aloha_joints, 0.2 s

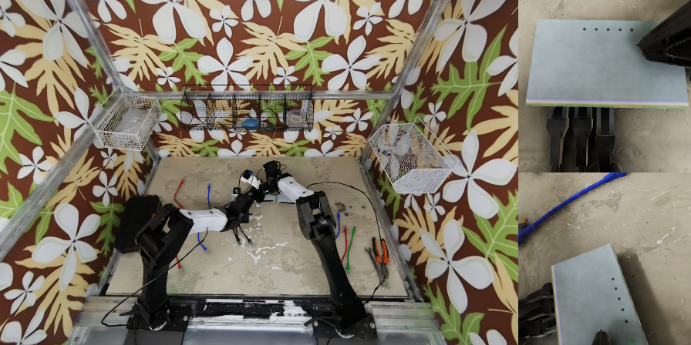R joints 23 148 119 -30 -45 -32, 485 45 38, 3 80 -60, 94 -23 -26, 0. L joints -38 116 66 -6 -25 -33, 406 76 22, 63 2 -78, 3 -100 0, 6. Camera -97 -48 886, 65 4 -76, 4 -100 -2
[-0.656, 2.028, 1.145, -0.102, -0.435, -0.580, 0.06, 0.406, 2.577, 2.068, -0.517, -0.787, -0.557, 0.00]

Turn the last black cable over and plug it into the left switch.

[-0.649, 2.034, 1.155, -0.102, -0.428, -0.574, 0.00, 0.406, 2.618, 2.074, -0.556, -0.755, -0.554, 0.00]
